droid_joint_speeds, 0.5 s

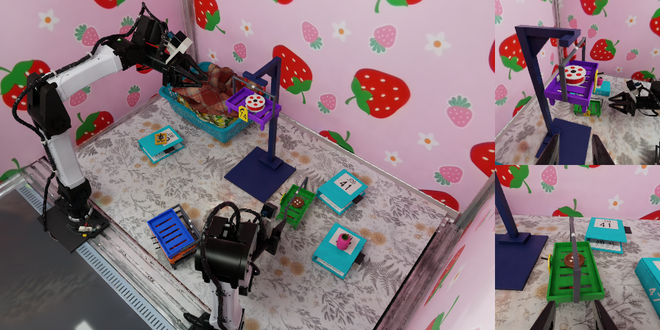R joints 28 97 9 75 22 5, 331 -199 88, 97 9 -22, 9 -100 0, 35. L joints -3 97 97 -36 67 33, 399 137 369, 28 -93 -22, -96 -29 0, 30. Camera -173 -534 1025, 49 43 -76, 65 -76 -1

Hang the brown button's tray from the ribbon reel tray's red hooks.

[0.00, 0.00, 0.00, 0.00, 0.00, 0.00, 0.64, 0.00, 0.01, 0.01, -0.01, 0.00, 0.01, 0.68]
